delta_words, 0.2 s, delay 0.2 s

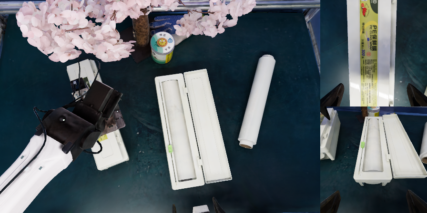R 87 650 -58, -13 48 87, 99 -1 16, 96. L -171 647 164, -12 93 35, 93 -2 36, 96. Camera 769, 0 95 30, 100 0 0

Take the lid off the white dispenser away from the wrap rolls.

R right 0 tipaway 0 open 1 L left 2 down 2 near 2 tipnear 1 tipleft 1 open 1
